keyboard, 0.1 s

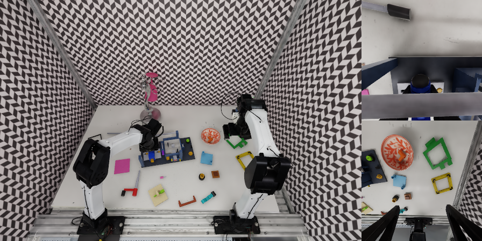R 262 682 446, -1 100 9, 100 0 1, 90. L -177 840 479, -3 97 24, 98 -1 18, 34. Camera 880, -1 77 63, 100 1 0

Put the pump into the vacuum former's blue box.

L> r1 s1 x12
